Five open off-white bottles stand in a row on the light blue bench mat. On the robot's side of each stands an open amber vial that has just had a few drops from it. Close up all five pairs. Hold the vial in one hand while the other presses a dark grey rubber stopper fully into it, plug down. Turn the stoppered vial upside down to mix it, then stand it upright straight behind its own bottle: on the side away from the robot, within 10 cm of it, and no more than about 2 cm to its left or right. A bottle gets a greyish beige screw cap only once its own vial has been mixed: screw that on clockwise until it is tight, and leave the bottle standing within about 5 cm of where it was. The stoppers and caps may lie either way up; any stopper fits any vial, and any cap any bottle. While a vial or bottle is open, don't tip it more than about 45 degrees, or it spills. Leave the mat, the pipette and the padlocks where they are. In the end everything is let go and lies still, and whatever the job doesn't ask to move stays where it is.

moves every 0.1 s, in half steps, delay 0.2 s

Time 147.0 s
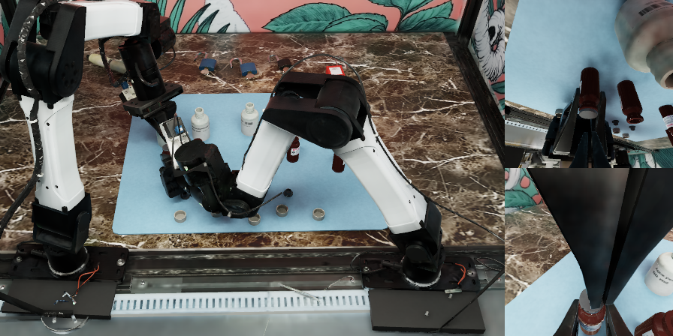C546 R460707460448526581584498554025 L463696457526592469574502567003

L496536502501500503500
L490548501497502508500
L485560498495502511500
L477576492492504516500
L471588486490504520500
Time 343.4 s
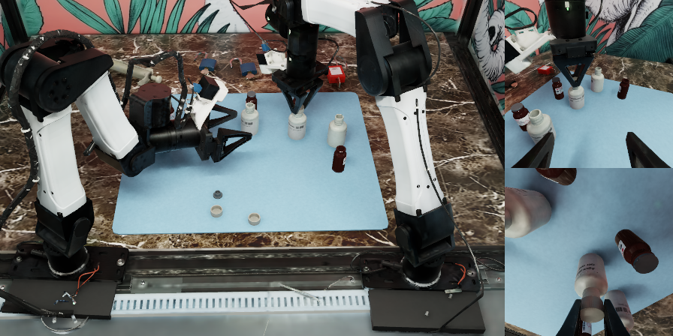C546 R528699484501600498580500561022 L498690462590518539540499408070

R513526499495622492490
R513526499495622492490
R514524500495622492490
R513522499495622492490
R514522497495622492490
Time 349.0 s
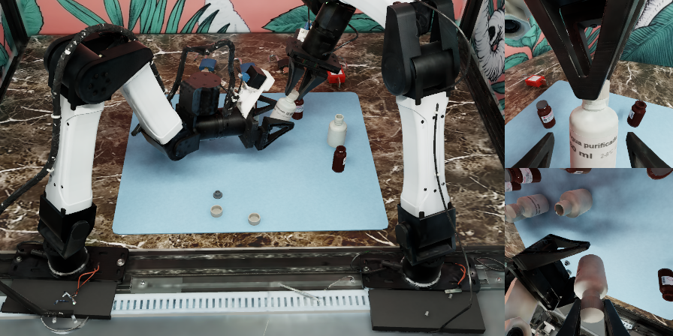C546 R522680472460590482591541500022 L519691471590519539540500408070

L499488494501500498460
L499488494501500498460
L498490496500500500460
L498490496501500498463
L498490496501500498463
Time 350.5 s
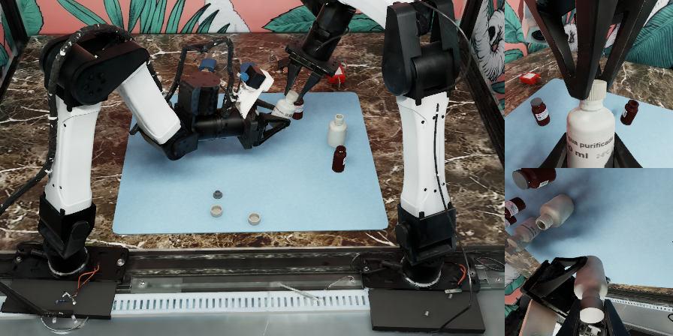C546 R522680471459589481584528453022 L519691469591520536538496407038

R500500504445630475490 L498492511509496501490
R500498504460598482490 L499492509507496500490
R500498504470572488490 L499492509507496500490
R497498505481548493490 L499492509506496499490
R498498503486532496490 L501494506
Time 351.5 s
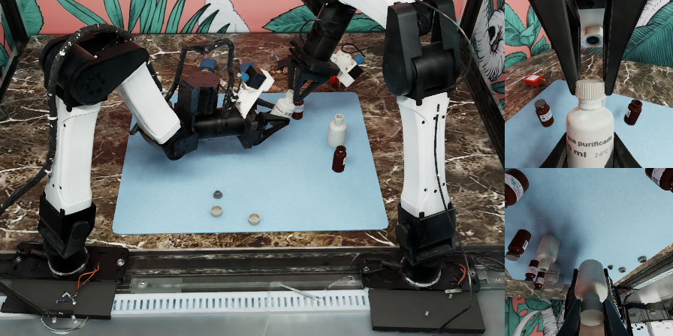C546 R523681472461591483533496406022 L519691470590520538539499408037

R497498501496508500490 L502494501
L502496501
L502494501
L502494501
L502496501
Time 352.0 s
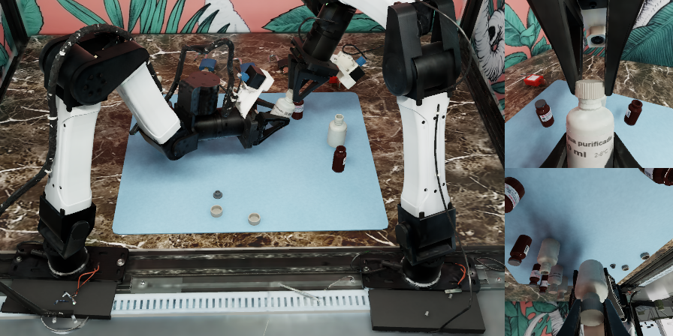C546 R523680472461591483526493404022 L519691470590520538539499408037

hold
hold
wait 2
L503500499500502500533
L503500499500502500533
L503500499498502499529
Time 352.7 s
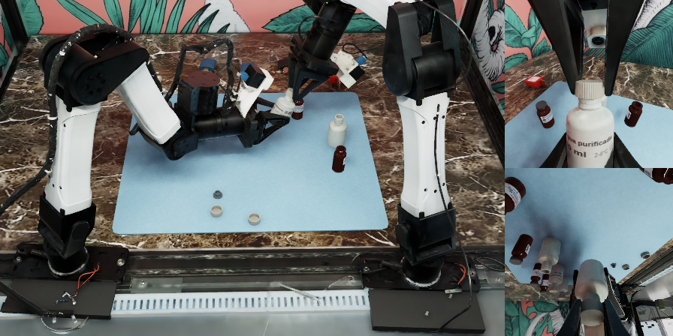C546 R523680472461591483525493404022 L519690470590519539539499408039

R504504500503494499490 L498526492490504508500
R504506500504492498490 L496542488487504513500
R504504500504494498490 L496542488487504513500
R504504500504494498490 L496540488488504511500
R516518515514478485490 L471534479488504511500
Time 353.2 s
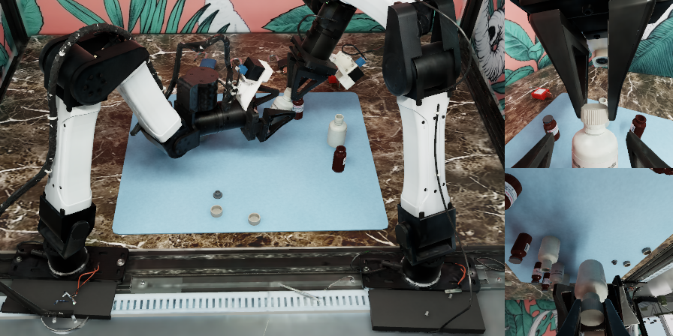C546 R522680472459590483524492403022 L520685472591512541541502409070

R530532531525460471490 L445526470488502511500
R536548551539432456490 L431524456473496521500
R541552566549410448490 L428512457461490528500
R531546563546404453490 L437516458449484536500
R526536559540406459490 L438544456435480546500
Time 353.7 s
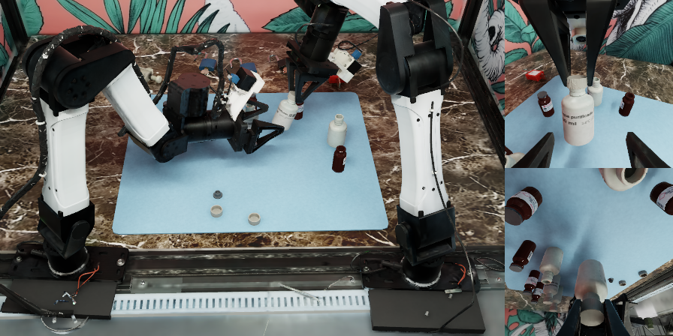C546 R525685477473595486543499410022 L513689466590523538539497408070

R523536546529428469490 L437580453423476558487
R521540534521446475490 L441588451419472565487
R518538523515468484490 L435582445421468573475
R516542512509480486490 L427574440422466578482
R512530507506490490490 L411572432424460589488
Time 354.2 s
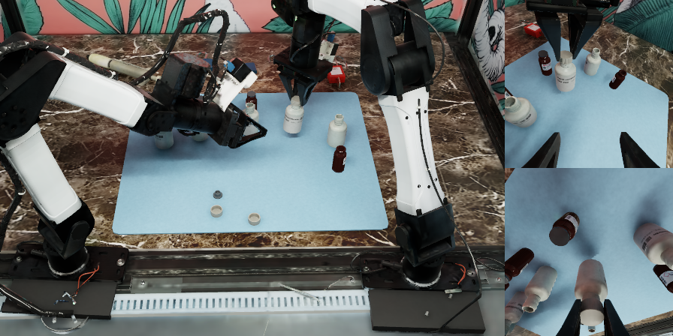C546 R527694484495600496580502440022 L505689458577555533551478417054

R506516509507494493490 L397576423425456599500
R505506508506498494490 L399582420434456605500
R507504504504498493490 L398582421440458606500
R506504502502500494490 L402584433453464593500
R507504500502500494490 L407584446463468581500
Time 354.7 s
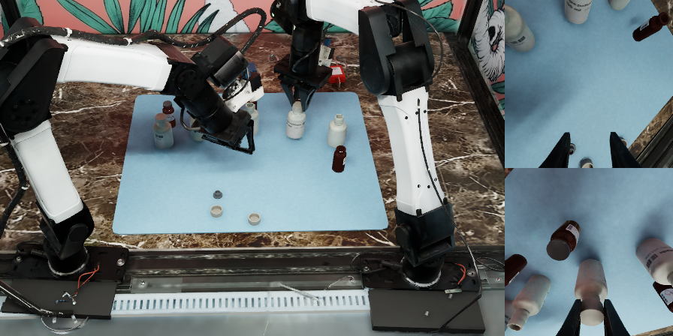C546 R528698485497600498583501445022 L498695448538591515576478439038

R507504500 L420574461477476559500
R506504499 L439560473486484541500
L457534485493492526500
L463526488496494521500
L463526488494496520500
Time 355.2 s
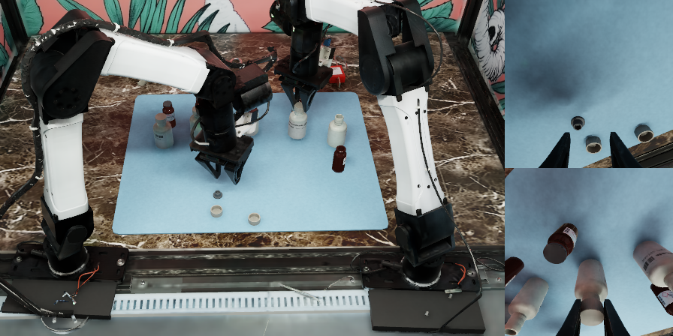C546 R529698485500600499584499445022 L491706441507600501587494452038

L464526486494496520500
L464526486494498520500
L465526487494498520500
L468522487494498517500
L476512489496498514500
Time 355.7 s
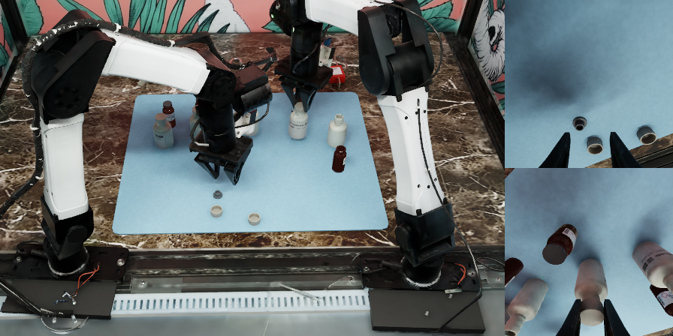C546 R529698485500600499584499445022 L490707441505600502588496453038

L484504492497500508500
L492500497
hold
hold
hold
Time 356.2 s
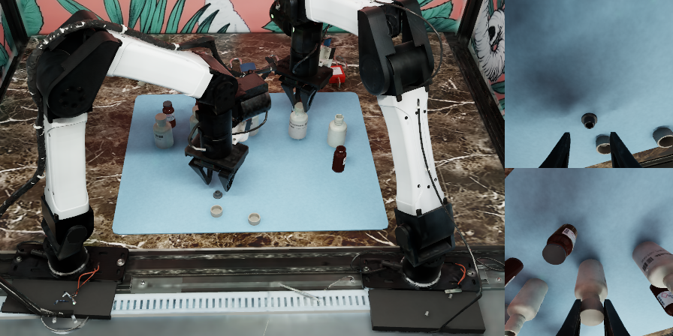C546 R529698485500600499584499445022 L486709440498600500589501454038

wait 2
L500512500
L499526497
L499532497
L505532503
L512518507503500495500
L514508509504500493500
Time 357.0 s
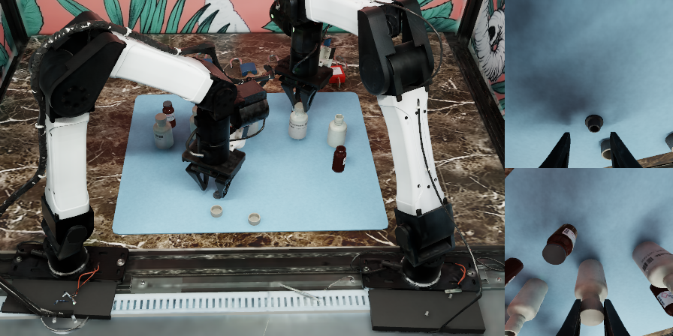C546 R529698485500600499584499445022 L484713439496600498589503454038

L512502507503500495500
L510500506
L508500505
L508500505
L508500505
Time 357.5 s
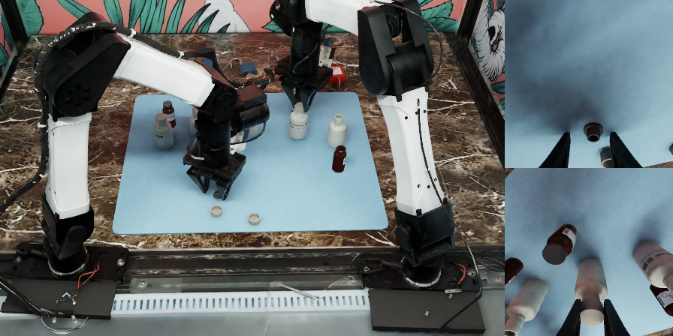C546 R529698485500600499584499445022 L485714439496600498589502454038

L507500504
L503500502
hold
hold
hold
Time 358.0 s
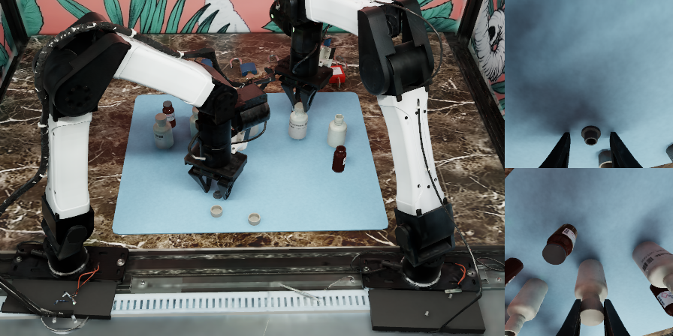C546 R529698485500600499584499445022 L486715439498600499589502454038

hold
R499504502 L500498500500500500462
R499510502 L500498500500500500462
R500510500500500500524 L523468505502502485484
R499508502500500500524 L546436510504504472490
R478472512509498513520 L551410516509520442491
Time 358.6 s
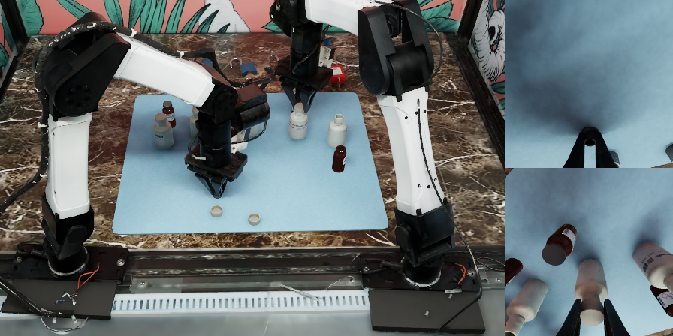C546 R529699485500600499584499445023 L486715440498600499589502454010

R459438524514496526500 L554390523516536415491
R445416508524482551500 L541388528525552400491
R438396494535466572500 L534398533535562397491
R445396467542450586505 L538406534551570397491
R445400463550440593505 L544400535565576397491
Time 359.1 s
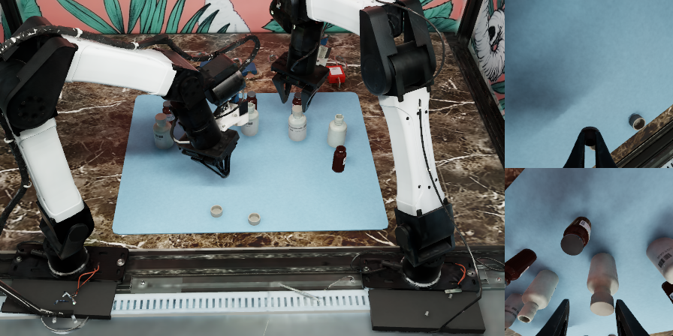C546 R525696484489599501585510448044 L489702443533594504578476442010

R447414468559432594521 L547386534586580398491
R441422470566426594518 L546374536604580400491
R438420470578422594515 L540370530621578406491
R440410467587420595507 L533368526632574411491
R444406465596420592500 L526366519644570418491
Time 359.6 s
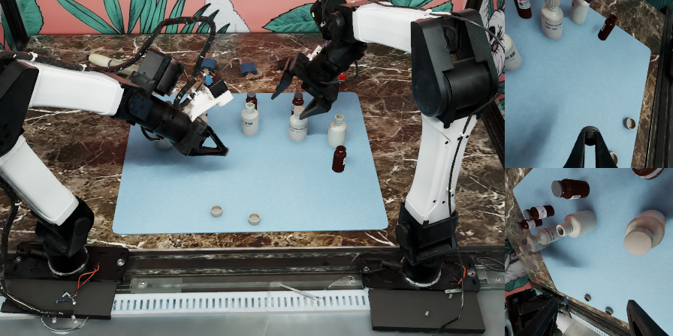C546 R520686471445583508580555477066 L489694448574567509540467414010

R449402461602420589500 L520368513654566425491
R455408467611424582500 L515392514648556438491
R459414474618430575500 L508412514640546447491
R452436474592446561500 L522430507612538457491
R443460471564456548500 L538442493588534466491
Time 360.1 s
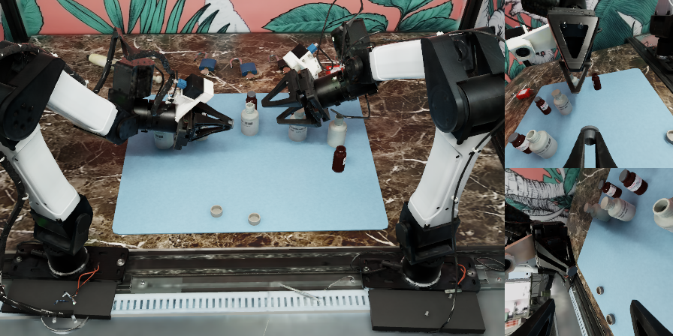C546 R511680460408540500536584540072 L492683456598520509502530405010

R444478476537470531500 L545444486564526474491
R453486484520480520500 L545442488549518479491
R475480498514490516478 L527448491536512485491
R488476504511494512478 L514458497525508487491
R494482501508494510488 L504468500518504490491
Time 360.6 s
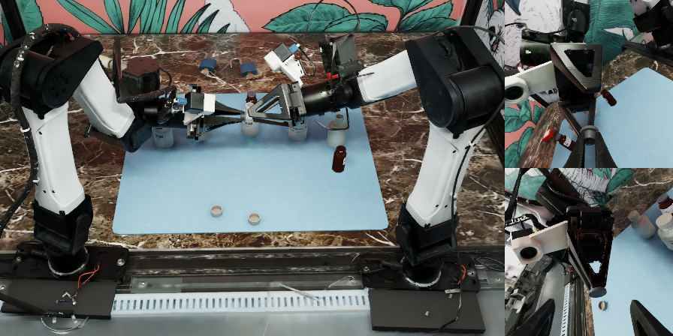C546 R502678456403522489510575566067 L499679457600505499496562422010

R496486500507494507500 L504470500517504492491
R496486500507494507500 L504472500514504492491
R497488501507494507500 L504472500514504492491
R497488501506496506500 L504476498511504493491
R497490501506496506500 L502482497509504494491
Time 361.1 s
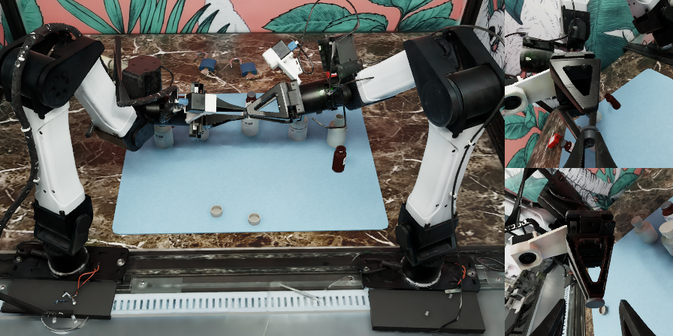C546 R501676456403520489507573567051 L500677457600503498497566425010

R499492502 L502490494505504496491
R499496502 L500496496
hold
hold
L500504500
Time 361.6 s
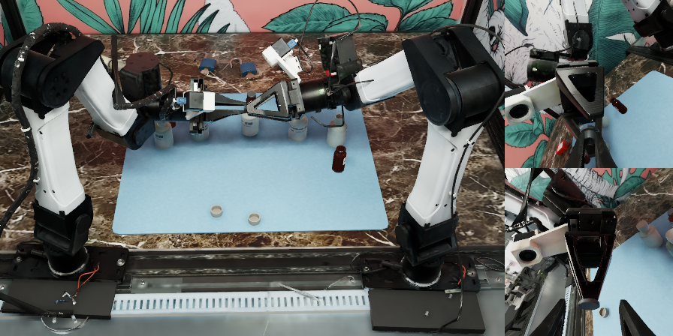C546 R501675456402517487503572570051 L500674457600500497498570429010

L502504501
hold
hold
hold
hold
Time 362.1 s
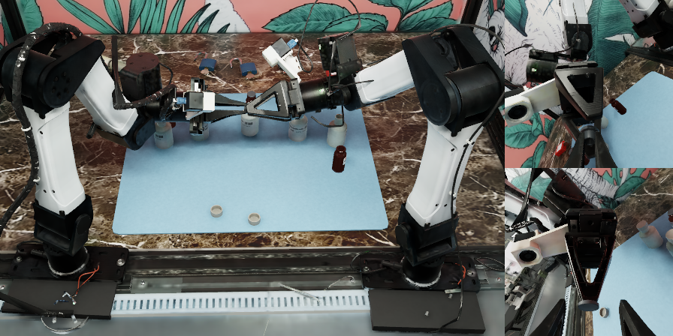C546 R501675456402517487503572570051 L500675456600500496497570429010

hold
R502500501499502497460
R502500501499502497460
R502500501499502497468
R501500503501502498484
R501500503501502498484
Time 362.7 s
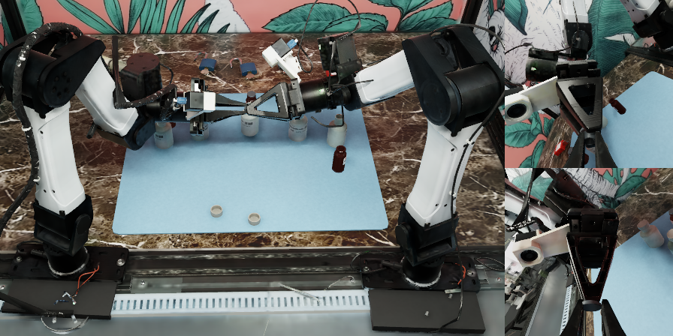C546 R501675456402517486503572569017 L500675456600500496497569428010

R501500503501502498484
L500500500502500501531
L499500502502500501531
L500500500502500501523
R499496502
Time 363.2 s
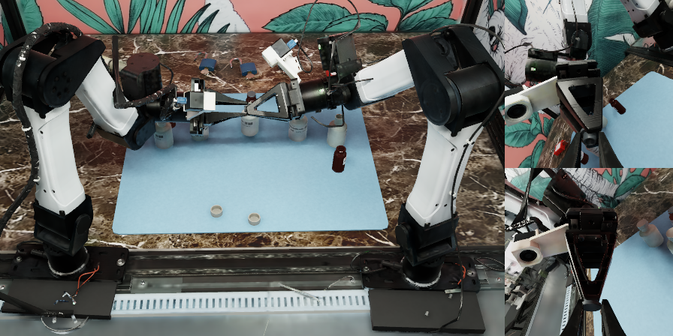C546 R501676456402518487504573569017 L500675457600500496497569428028

R500494500
R500494500
R527498498497504498490 L498496499
R553502498490506494490 L498496499
R575512498465524478490 L516504520488474500500
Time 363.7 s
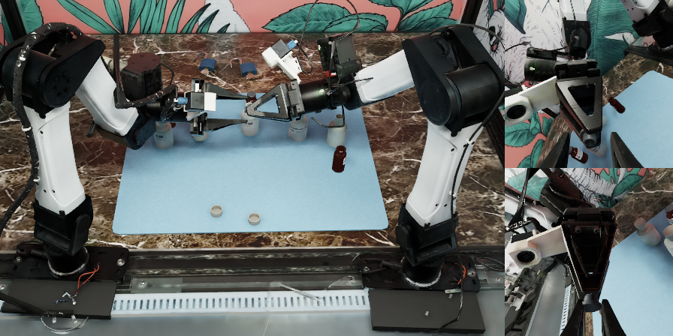C546 R501676456403519487505573568017 L500675457600501496497569428039

R582520498441540463490 L534512540475448498500
R581530492423552449490 L555528533456434498500
R583538493410560440490 L562544525443426497500
R589546495402568433490 L571558507434430496506
R594554493397572430490 L574564502431434494506
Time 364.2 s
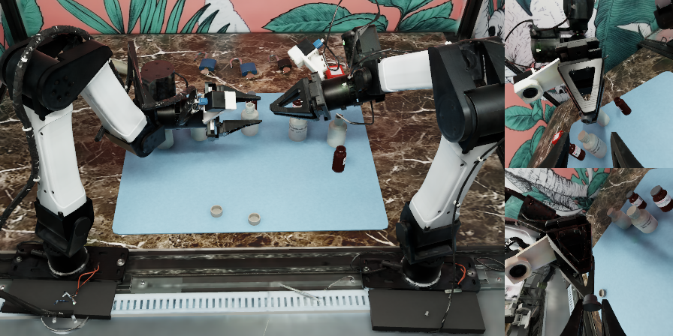C546 R512676457405531500526581553017 L506676457600502509506564423039

R598556487398574426490 L574562502432432488506
R603556483401574425490 L578548512437426484500
R608558479402576419490 L581536521444420476500
R613564475402578416490 L579536524448418474500
R605564476410574417490 L562540532457428475500
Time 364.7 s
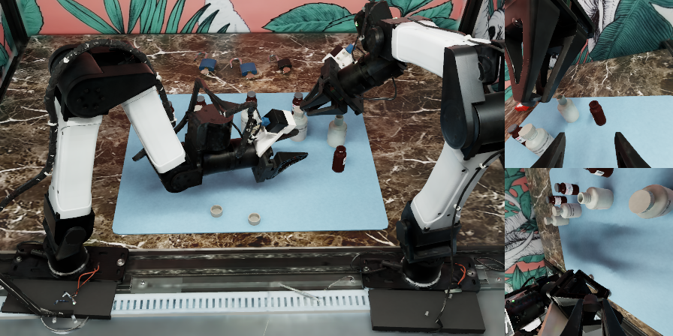C546 R529679461431572511570570486017 L528690448591515539534528410047

R598560479420570421490 L545544538465440480500
R575564474434558432490 L518536547478456486500
R558566468445548441490 L503530547485470490500
R533560459459532460490 L493522533492480495500
R517548461472522473490 L493516522495488497500
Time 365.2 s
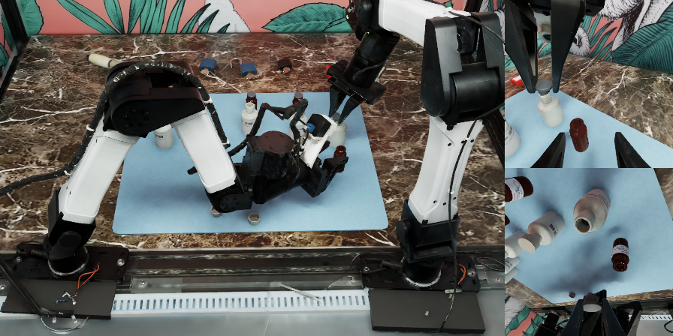C546 R543687463467594496575524439017 L543695448577516561561506421047

R510532469482514484490 L493512519497490498500
R511528471486510489490 L492510516497492498500
R509522475486506491490 L493510515498494499500
R507520478487504494490 L493510515499494497500
R507518478487504494490 L494510513
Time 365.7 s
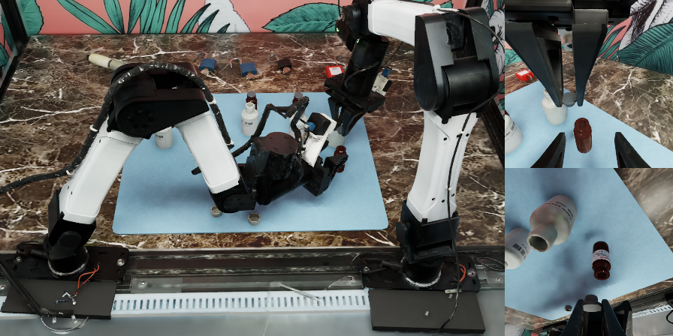C546 R546693461480597488569505428017 L543697451574517565566503425047

R507518478487504494490 L496504510
R507516478489502495490 L500494504
R505514482490502496490 L502486501
R503508488492500497490 L502488501
R501504491 L502494501
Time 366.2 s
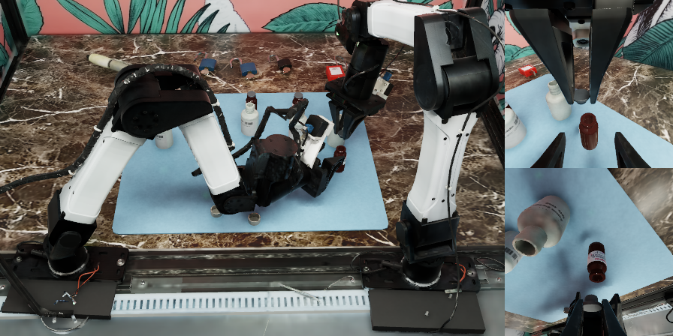C546 R547695459481597486568502426017 L542699452572518567568503426047

R500500496
hold
hold
hold
hold
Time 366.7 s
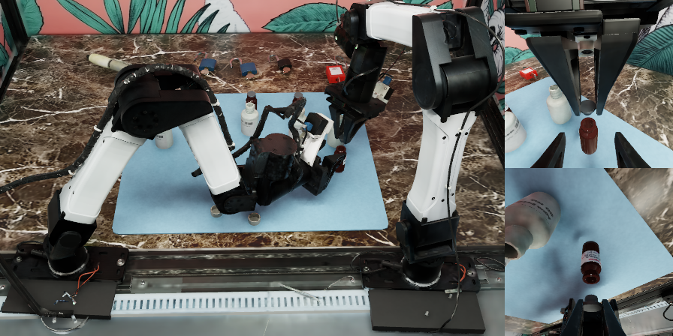C546 R547696458482597483568499426017 L543698453572516567568502426047

hold
R499506502 L507522504
R499514502 L511542512
R497520501 L519556519
R497526501 L521558523
R496520502 L523530519500502500495
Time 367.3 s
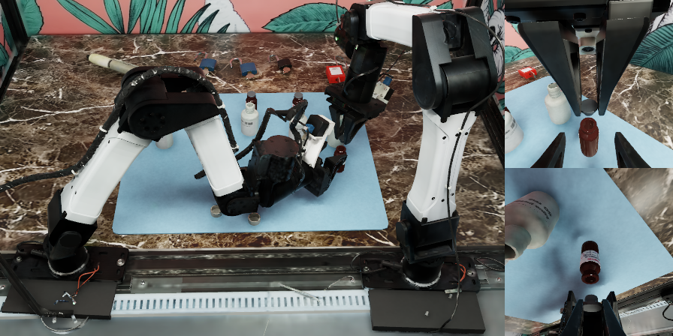C546 R547696457482597482568499426017 L544702454572516568568502427047

R497514505 L525504516499504497495
R497508508 L517492506
R498508506 L510498499
R498508503 L504510493500504504500
R498506503 L503512492500504504500
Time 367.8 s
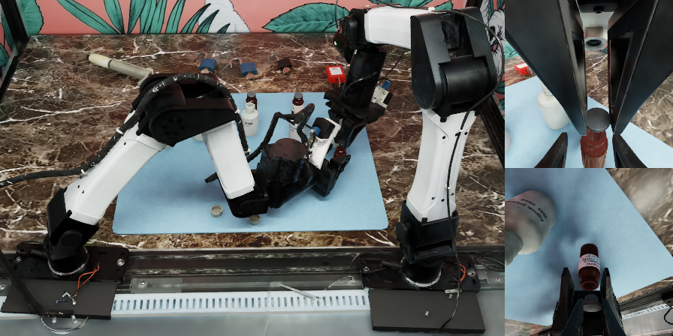C546 R547698457482597482568499427017 L547706459571515569569501428043

R499504502 L503512492500504504500
L503512492500504504500
L502512494
L502510494
L500508496
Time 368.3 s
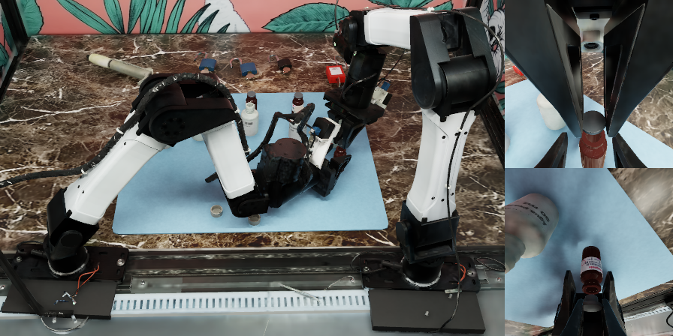C546 R547699458482597483568500427017 L548706459572515568569501427043

L499506497
L499504497
L498504499
hold
hold
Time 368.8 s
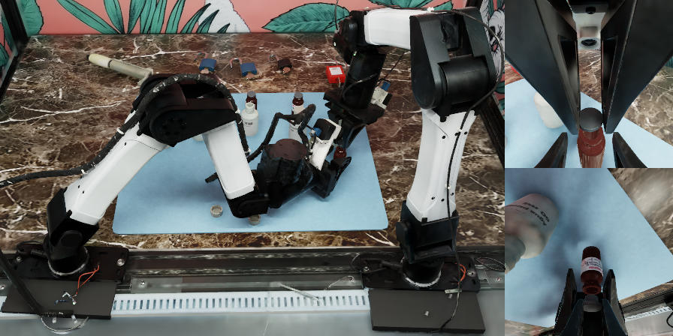C546 R547699458482597483568500426017 L548707458572516567568501427043

hold
L498502499500500500460
L498502499500500500460
L498502499500500500476
L497502501500500500476
L497502501500500500476
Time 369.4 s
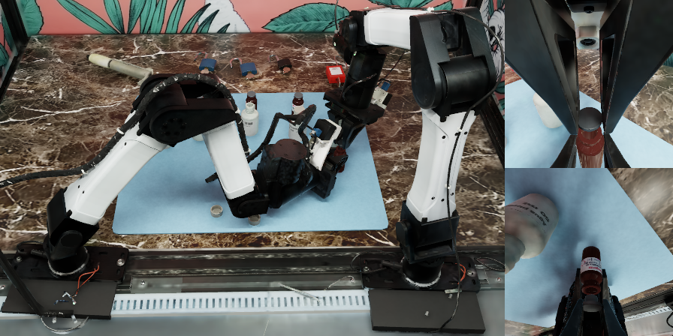C546 R547699458482597483568500426017 L548707458572516567568502427025

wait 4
R500502500
R500504500
R500508500
R499510502
R499512502
R500512504
R502520501499500497490
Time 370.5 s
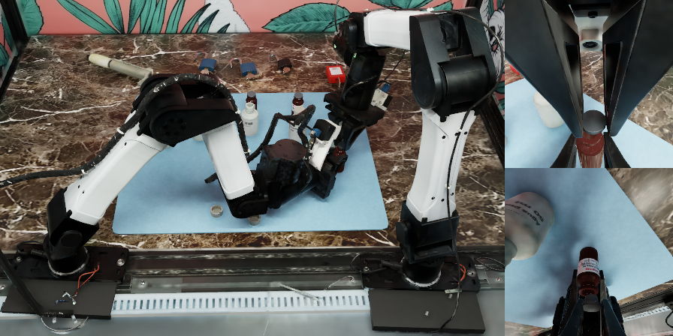C546 R547700457482597482568499426017 L548707458572516567568502426025

R505526496496500495490
R512538489491500492490
R517550485486500489490
R522564476481498485490
R528580468477498483490
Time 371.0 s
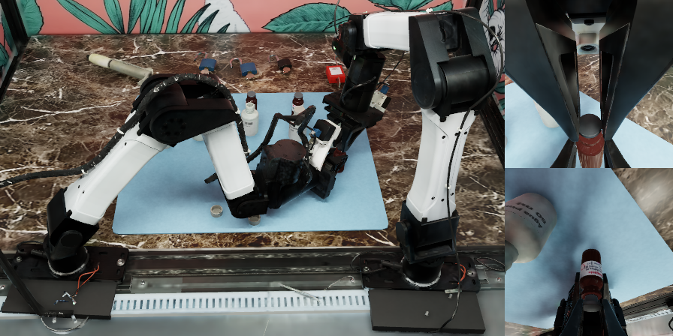C546 R546701457482597483568500426017 L548707458572516567568502426025

R533590459473498478490
R539602454470498476490
R537594457474498477490
R538594455472498477490
R525562471482498484490
R513530487491500492490
R507512497498500496490
R500502504503500499490
R501504503
R501506503
R501506503
R501506503
R501506503
R501506503
R501506503
R501506503
R501506503
R501506503
R501506503
R501506503
R501506503
R502494501
R500480500
R500482500
R500482500
R500488500
R500496500
R500496500500500500522
R500496500500500500522
R499496502500500500518
R499496502
